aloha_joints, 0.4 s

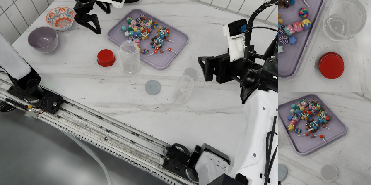R joints -6 56 43 -30 -42 -31, 279 -221 213, 60 61 -51, 70 -71 -2, 93. L joints -18 90 83 -72 19 58, 281 154 194, 5 -37 -93, -98 -20 2, 93. Camera -134 -173 681, 41 19 -89, 42 -91 0
[-0.323, 1.571, 1.450, -1.264, 0.333, 1.008, 1.00, -0.109, 0.976, 0.751, -0.529, -0.735, -0.545, 1.00]

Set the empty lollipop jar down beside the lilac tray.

[-0.238, 1.547, 1.496, -1.354, 0.394, 1.124, 1.00, -0.109, 0.976, 0.751, -0.528, -0.735, -0.545, 1.00]
